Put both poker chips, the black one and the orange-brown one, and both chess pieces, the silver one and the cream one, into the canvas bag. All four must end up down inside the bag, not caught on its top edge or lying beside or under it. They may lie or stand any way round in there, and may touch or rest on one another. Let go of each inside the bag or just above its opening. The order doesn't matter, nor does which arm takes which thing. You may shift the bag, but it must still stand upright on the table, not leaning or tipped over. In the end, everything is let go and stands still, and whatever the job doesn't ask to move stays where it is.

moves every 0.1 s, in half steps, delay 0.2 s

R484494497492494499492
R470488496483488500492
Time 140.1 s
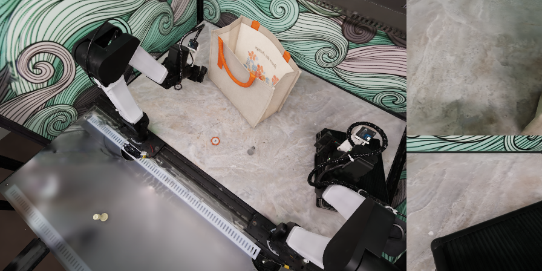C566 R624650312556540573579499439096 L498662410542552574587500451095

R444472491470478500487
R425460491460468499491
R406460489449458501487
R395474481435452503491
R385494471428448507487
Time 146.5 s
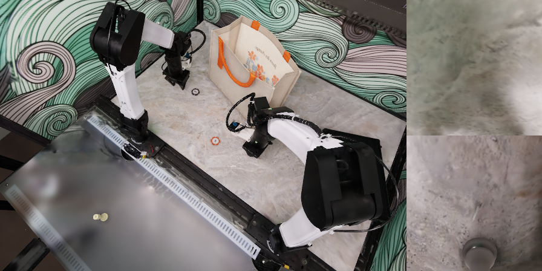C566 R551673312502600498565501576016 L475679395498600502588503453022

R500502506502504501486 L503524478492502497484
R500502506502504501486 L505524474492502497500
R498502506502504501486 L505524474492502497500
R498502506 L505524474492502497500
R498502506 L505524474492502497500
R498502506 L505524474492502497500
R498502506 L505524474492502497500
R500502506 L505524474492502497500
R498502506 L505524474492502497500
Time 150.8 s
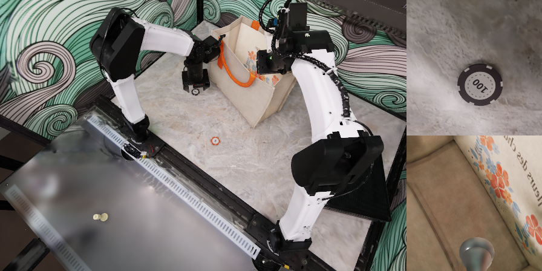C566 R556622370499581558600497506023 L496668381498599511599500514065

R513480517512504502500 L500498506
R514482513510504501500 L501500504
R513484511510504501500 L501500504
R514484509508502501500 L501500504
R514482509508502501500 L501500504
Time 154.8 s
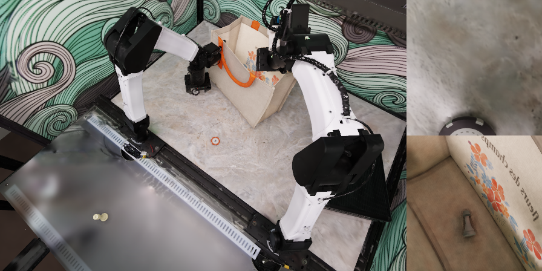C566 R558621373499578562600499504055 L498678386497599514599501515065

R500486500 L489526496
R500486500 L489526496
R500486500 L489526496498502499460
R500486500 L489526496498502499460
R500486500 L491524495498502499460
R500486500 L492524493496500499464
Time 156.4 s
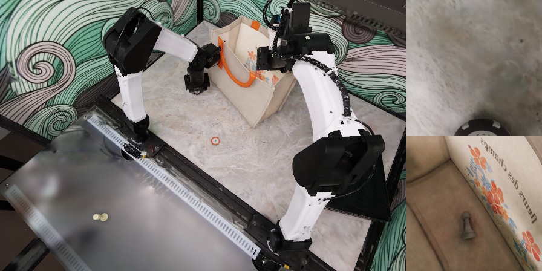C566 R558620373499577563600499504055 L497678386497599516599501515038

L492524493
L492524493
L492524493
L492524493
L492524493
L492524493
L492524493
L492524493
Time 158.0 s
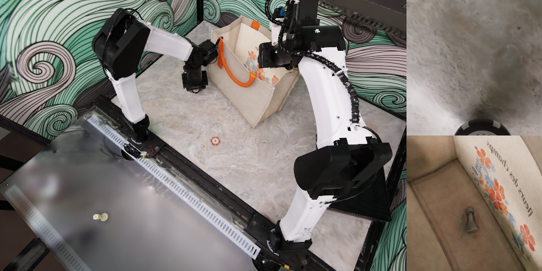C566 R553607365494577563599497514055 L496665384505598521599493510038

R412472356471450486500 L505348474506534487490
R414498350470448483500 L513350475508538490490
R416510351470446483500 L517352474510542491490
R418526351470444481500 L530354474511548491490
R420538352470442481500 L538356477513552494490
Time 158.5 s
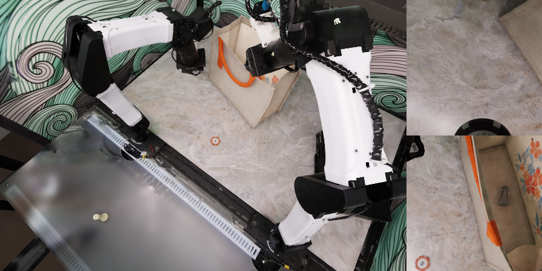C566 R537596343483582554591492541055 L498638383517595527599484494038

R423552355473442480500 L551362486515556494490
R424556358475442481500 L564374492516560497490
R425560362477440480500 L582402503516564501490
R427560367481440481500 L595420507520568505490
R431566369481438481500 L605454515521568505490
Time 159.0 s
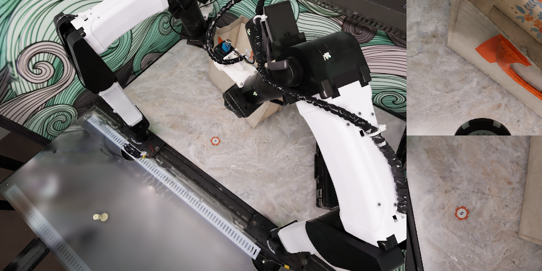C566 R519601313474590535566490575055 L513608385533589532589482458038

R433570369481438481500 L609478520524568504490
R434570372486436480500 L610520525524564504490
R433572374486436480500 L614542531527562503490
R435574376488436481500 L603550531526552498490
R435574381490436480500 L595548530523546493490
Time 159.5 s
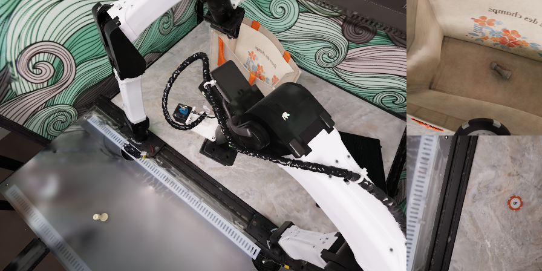C566 R506611289472594518533491594055 L531609389537588530571493430038

R437576381492436480500 L572536525520534492490
R439576382494436479500 L557522519517526489490
R443578383494438479500 L542506512513518487528
R442582385497440478500 L532496507508514488528
R443590388498442474500 L524490504506510489525
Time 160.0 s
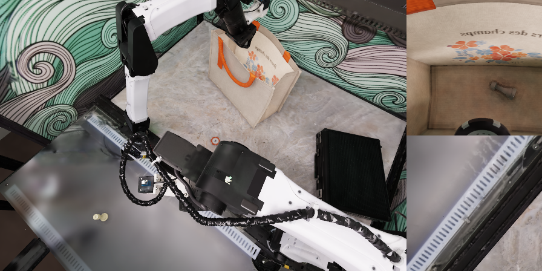C566 R492621264474597503489494599055 L541620393541586530558501418039

R445594390499444472500 L520492503503510491500
R454586406501452473500 L510476489500510494500
R464576420502460475500 L501460477498512499500
R476560445503472480500 L483438450496518507500
R484544461504478482500 L468420428492524512500
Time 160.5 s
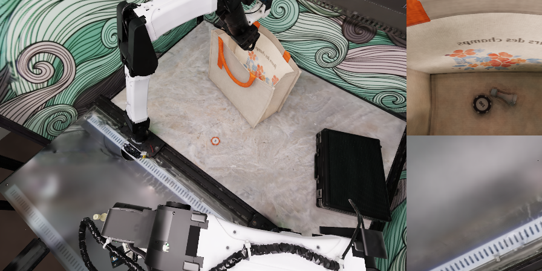C566 R479635242484599494454498589055 L542618393542586530556502417064

R494528481505488487500 L443440396488530523500
R501520492504492489500 L423468374483534532500
R507520498502494488500 L411514360480538540500
R509520499503496486500 L403524352481538538500
R509520499503496486500 L405534358485540531500
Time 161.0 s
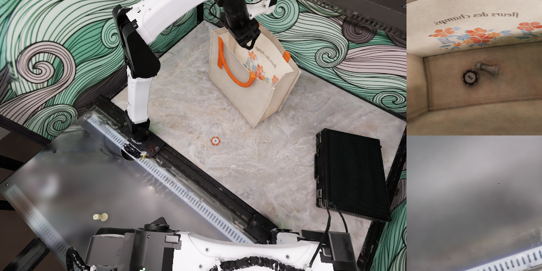C566 R476638237486599494447498585055 L535610376533592520542505409064

R509520499503496486500 L414542367488540523500
R509520499503496486500 L429560381489540520500
R509520499503496486500 L443574389490540516500
R509520499503496486500 L460586400492540512500
R511522499503496486500 L469592405493540508500
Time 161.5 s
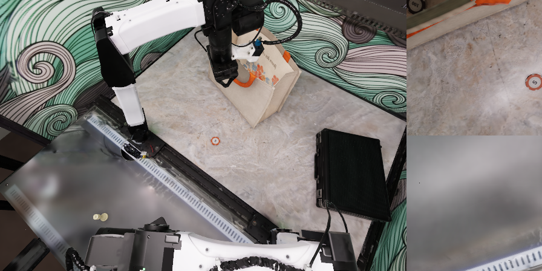C566 R476638237486599494447498585055 L516625348510599505514504401064

R511520498502496488500 L480598415494538504500
R511512498501498490500 L489602420495536502500
R511508498501498492500 L501608430494532498500
R511508499501498492500 L511614438495528496500
R509508499501498492500 L520610454496522494500
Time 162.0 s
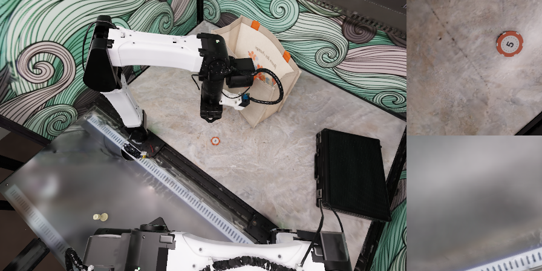C566 R476639237488599495446498584055 L509646332498600502492502400064

R509508499500498494500 L531604466494516494500
R509508499500500494500 L534582480494510492500
R509508499500500494500 L532560486495508490500
R509508499500500494500 L525530488495506490500
R511508499500500494500 L517512489494506492500
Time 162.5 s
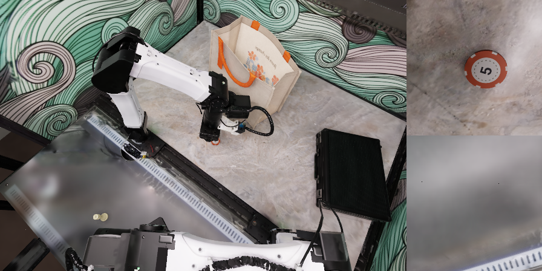C566 R476639237489599495446499584055 L511666327496600503483502401064

R511508499500500494500 L509504492495504496500
R511508498500500494500 L500504494494504498500
R511508498501500492500 L498502493496504501500
R511508498501500492500 L498502493496504501500
R511508498501500492500 L496502492496504501500
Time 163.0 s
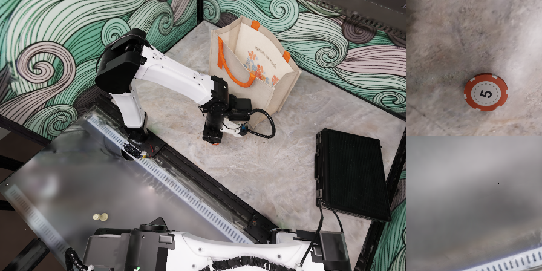C566 R476639237489599495446499584055 L513667326500600503482502402064

R509508499500500494500 L496502492496504501500
R509508499500500494500 L496502492496504501500
R509508499 L496502494496502501500
R507506498 L496502494494502500500
R507506498 L496502494
R507506498 L496502494
R507506498 L496502494
R507506498 L496502494
R506506500 L498500495
R504506499 L499500496
R504504499 L499498496
R504504499 L499500496
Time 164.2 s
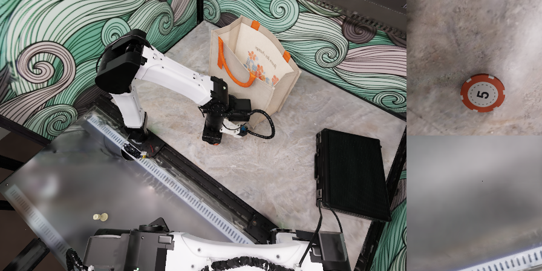C566 R476640237491599495446499584055 L513668326500600501481501402064

R504504499 L499498496
R504504499 L499498496
R504504499 L499498497
R504504499
R502504501
L499498496
L499498496
L499500496
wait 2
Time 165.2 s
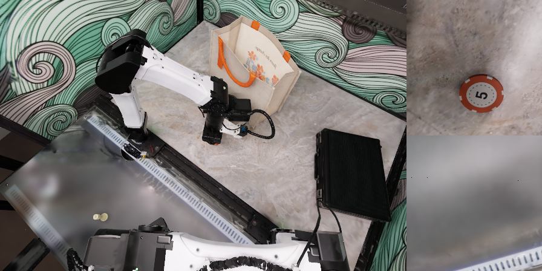C566 R477640237491599495446500584055 L513668326500600501481501402064

R515482494502496507500 L504516495
R527462488504492514500 L510532491
R542440483505486523500 L510540489
R550418479504484531500 L510542489
R544424483503484528500 L510530491
R544432483504484525500 L511522493
R546440482505482523500 L508520494
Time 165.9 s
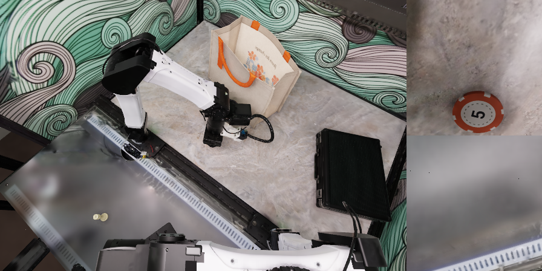C566 R484628234478597496441490580055 L514674325499600501480500402064

R551440480507482523500 L504520495
R556430479505480527500 L500520494
R555426481507480530500 L499518496
R553432482505482527500 L499516496
R548438483507482523500 L499516496
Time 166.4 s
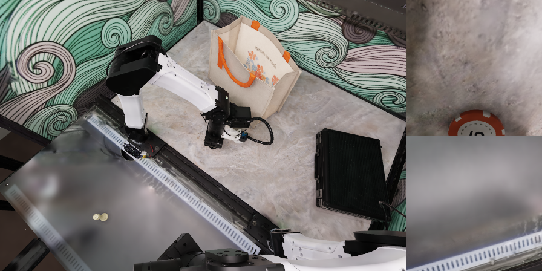C566 R493615229462592495435477572055 L515677324500600500479500402064

R541444485506484521500 L497514497
R534446488506486521500 L497514497
R526448492504488520500 L497512497
R518460496502492518500 L499510497
R514464496501494515500 L497510497
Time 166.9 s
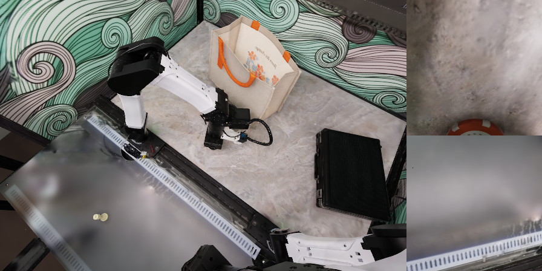C566 R500607226454589494431469566055 L515678324500600500480501402064

R512468496501494515500 L497510497
R510468495501494515500 L497510497
R512466496501494515500 L497510497
R512466496501494515500 L495510496
R510466497501494515500 L495512496
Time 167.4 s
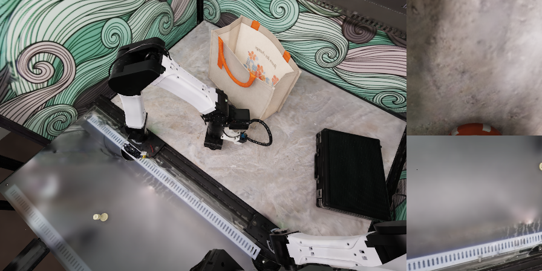C566 R503603225450586493431465563055 L515679324501600500480501402064

R510468497501494515500 L492512497
R507472498499496515500 L492512497
R504478499500496513500 L492514497499498504460
R503480499501498511500 L492512497499498504460
R500484500501498511500 L491512495499498504460
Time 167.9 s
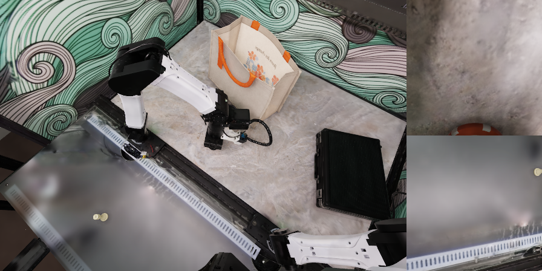C566 R504600225448585492430463561055 L515679325501600501480501402043

R498484499499498510500 L491512495496498505464
R497484501499500510500 L491514495496498505464
R498484499499500510500 L489512494498498506464
R498484499499498510500 L491514495
R498484499499498510500 L491514495
R498484499499498510500 L492512493
R498484499499500510500 L492512493
R498484499499500510500 L492512493
R498484499499500510500 L492512493
R497484501499500510500 L492512493
R497484501499500510500 L494512494
R498484499499500508500 L494512494
R496486501499500508500 L492512493
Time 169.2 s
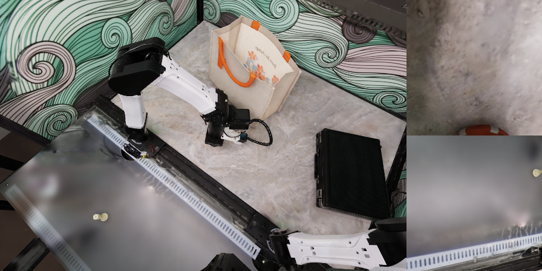C566 R505600225447584492430462561055 L515679325501600501480502402038

R496486501499500508500 L494512494
R496488501497500508500 L491512495
R496488501497500508500 L493512496
R496488501497500508500 L492512493
R496488499497498508500 L492512493
R497488497497498508500 L492512493
R495488496497498508500 L494512494
R495490496498498506500 L493512496
R494490498498498506500 L492512493
R494490498498498506500 L492512493
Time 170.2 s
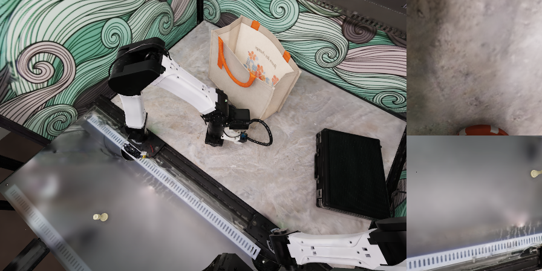C566 R505600225446584492430461560055 L515679325501600501480502402038

R494490498498498506500 L492512493
R495490496498498506500 L493512496
R495490496498500506500 L491512495
R495490496498500506500 L492512493
R494490498498500506500 L494512494
R484496503496506505500 L493492496
R475502506494510504500 L493470496
R461510508492514504500 L493428502497496501490
R453522514491518501500 L499388508497494497490
R442534516487524500500 L507348522498488489490
R435540518485526499500 L508326532499484485490
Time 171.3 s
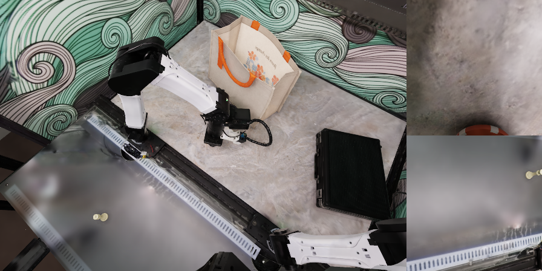C566 R501600226444583493433460563055 L514674324498600501479500402038

R426540519485530501500 L501326547500478487490
R421542520482530502500 L492334554499476489490
R416544522482532502500 L489344562501472490490
R415544526482532504500 L489348568500470487490
R413544525482534504500 L495350576501466484490
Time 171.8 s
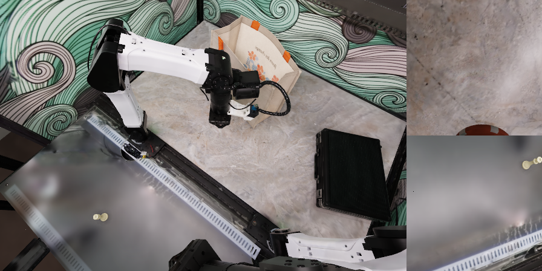C566 R490608230446584497444466576055 L520643333512599501491502400038

R413544525482534504500 L499352582503464480490
R412544527481534506500 L509364592503462478490
R414548530482534504500 L516378596503462478490
R416548530482532504500 L528404609503460478490
R416548530482532504500 L536418616503460478490
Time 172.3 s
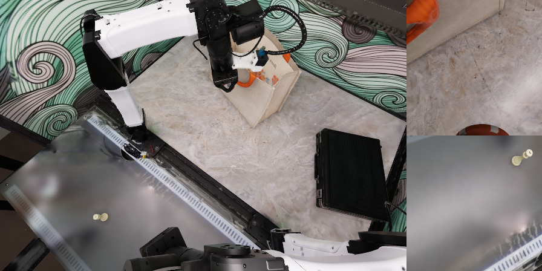C566 R473618236446584501461474588055 L525612353529595509517504402038

R418546531481532506500 L546446624507460475490
R416542530481532506500 L557466629508462471490
R415540532480532508500 L562508627508464471490
R411536533482532509500 L574528629511466468490
R412534533483532511500 L574544612511472468490
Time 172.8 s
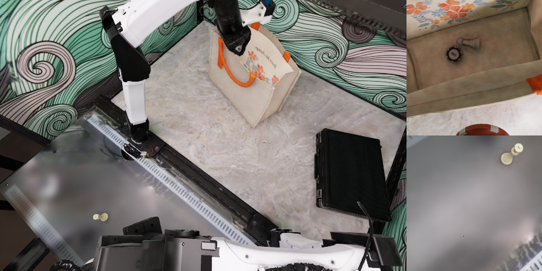C566 R460629241449586503476482595055 L533606374536591518539503408038

R412534533483532511500 L572550599512478470490
R414536534484530509500 L560536578511484474490
R414538536484530509500 L553518562511486474490
R416542535487530508500 L538496545512490479528
R421546534487528508500 L525486532508492482528
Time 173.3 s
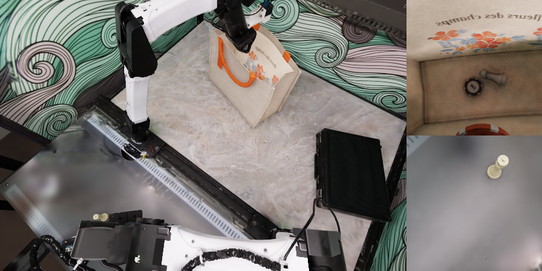C566 R446638246448586505492490599055 L542620389541588525550501414038

R424548531487526506500 L517482525507494486525
R427548534489524507500 L512486521506496489500
R432546532491522508500 L492472523505492491500
R439546530494520506500 L474454525505490491500
R449540525494516506500 L444426534505482491500
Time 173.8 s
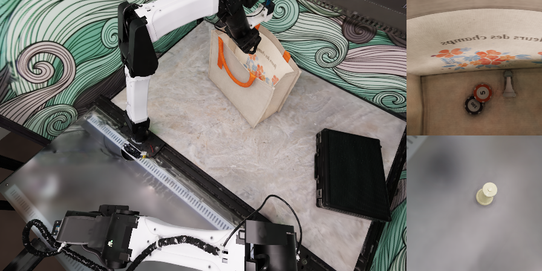C566 R433649250448585506505496600055 L544621391544586527552501414064

R454534522496514505500 L415400539508478490500
R463530521498512506500 L384384543511470487500
R466526520498510506500 L361380543512466485500
R477520518499508504500 L344408542513462486500
R482512515499506504500 L340446540510460489500
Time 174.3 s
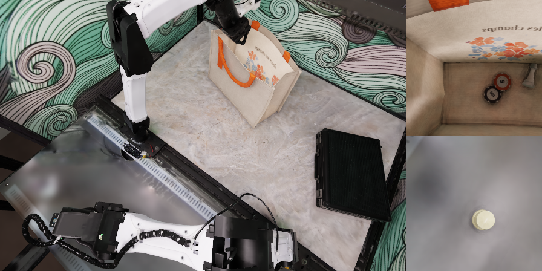C566 R426656252448585506510499599055 L526609400541584535565500424064

R487506514499506504500 L352482536506462494500
R488504515499506504500 L374488539509464492500
R490504516499506502500 L407484536511472491500
R491506514499506502500 L431478529513478492500
R491508514499506502500 L465468522514488490500
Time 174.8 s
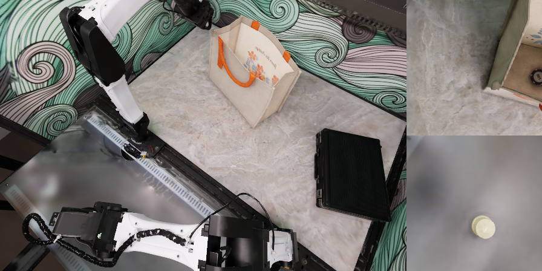C566 R425656252447585506510499599055 L499609405532585542580500440064

R494510513 L485466514514494490500
R494512513 L496466511513496492500
R494512513 L497468508513498492500
R494512513 L497468508513498492500
R494512513 L497468508513498492500
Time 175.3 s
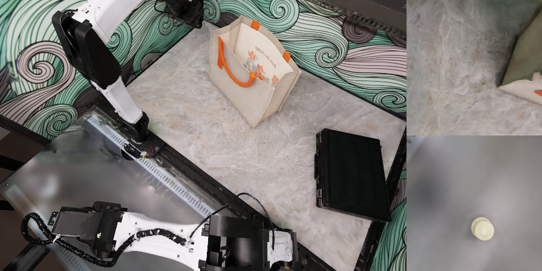C566 R425656252447585506511499599055 L495609407530584545582500443064

R494512513 L496468507513498494500
R495510513 L496468507511498493500
R497506509 L496468505511498493500
R496498505 L496468505511498493500
R496496501 L496466505513498494500
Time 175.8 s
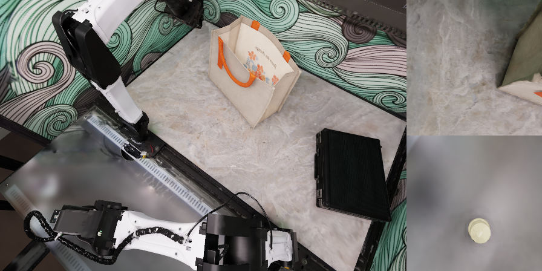C566 R424658253447585507513500599055 L495609407531584545582500443064

R497498501 L496466505511498493500
R497496501 L496468507511498493500
L496468505511498493500
L496466505513498494500
L496466505511498493500
L496466507511498493500
L496466507511498493500
L496466505513498494500
L496466505513498494500
L496466505511498493500
L496466507511498493500
L496468505511498493500
L496466505511498493500
L496466505513498494500
R489522502 L496466507511498493500
R477542505 L496468507511498493500
R470558507 L496468505511498493500
R475562506 L496466505513498494500
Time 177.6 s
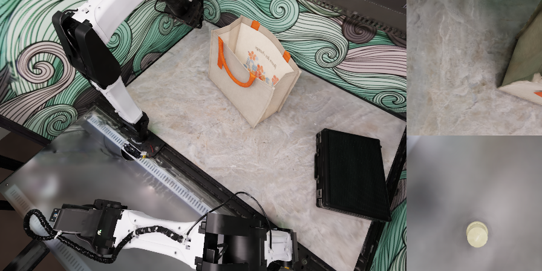C566 R422659254446584507513500599055 L495609407531584545582500443064

R479546506 L496466507513498494500
R481528506 L496466507511498493500
R482518504 L496466507511498493500
R485516506 L496466505511498493500
R490520503 L496468505511498493500
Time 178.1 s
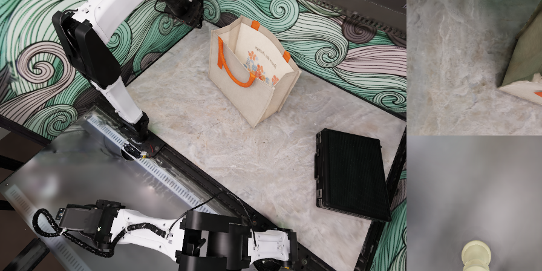C566 R418669255447585507513500599055 L495609407531584545582500443064

R493518502 L496468505511498493500
R495518502 L496466505511498493500
R496518501 L496466507513498494500
R496520501 L496466507513498494500
R497516501 L496466505511498493500
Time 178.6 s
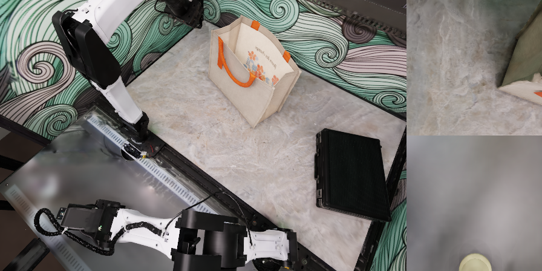C566 R417672255447584507513500599055 L495609407531584545582500443064

R500514500 L496466505511498493500
R502508501 L496468505511498493500
R502506501503500499460 L496466507511498493500
R502508501501500498460 L496466505511498493500
R502508501501500498463 L496466505513498494500
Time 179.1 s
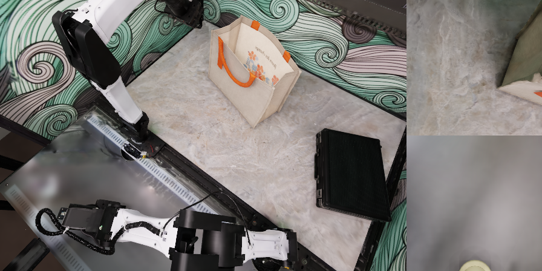C566 R416673255446584507513500599037 L495609407531584545582500443064

R503508499501500498485 L496466507511498493500
R503508499501500498488 L496466507511498493500
R503508499501500498488 L496466505513498494500
R503508499501500498488 L496466505513498494500
R503508499 L496468505511498493500
R503508499 L496468507511498493500
R503508499 L496468505511498493500
R505508498 L496466505511498493500
R505508498 L496468505511498493500
R505508498 L496468505511498493500
R505508498 L496468505511498493500
R505508498 L496466505513498494500
R505508498 L496468507511498493500
